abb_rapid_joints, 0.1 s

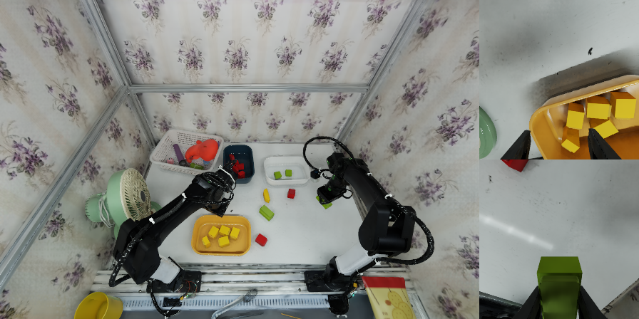R joints -5 95 77 -73 1 -30, 288 -323 120, -1 0 -100, 45 -89 -1, 31. L joints -38 86 72 -68 -10 -11, 244 156 146, 22 7 -97, -40 -90 -16, 52. Camera -123 64 889, 64 -1 -77, -1 -100 1
T_ROB_R: MoveAbsJ [-5.3,95.5,77.0,-72.8,1.2,-30.1], vmax, fine, tool0;
T_ROB_R: g_MoveTo 31.2;
T_ROB_L: MoveAbsJ [-37.9,85.5,71.9,-68.2,-9.9,-11.3], vmax, fine, tool0;
T_ROB_L: g_MoveTo 51.6;

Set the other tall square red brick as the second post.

T_ROB_R: MoveAbsJ [-5.3,95.3,78.1,-73.8,1.7,-31.0], vmax, fine, tool0;
T_ROB_R: g_MoveTo 0.0;
T_ROB_L: MoveAbsJ [-45.1,88.3,74.2,-70.5,-12.8,-4.8], vmax, fine, tool0;
T_ROB_L: g_MoveTo 51.3;
